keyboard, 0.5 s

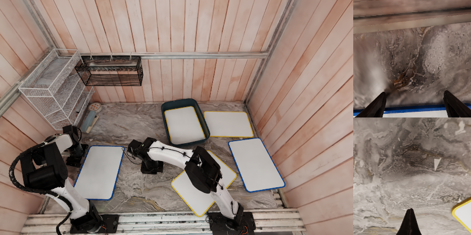R -117 831 326, 1 100 -1, 100 -1 -3, 0. L -541 866 413, -25 97 5, 5 -4 100, 80. Camera 881, 0 77 64, 100 0 0

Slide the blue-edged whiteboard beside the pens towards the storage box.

L> a1 r1 w2 i1
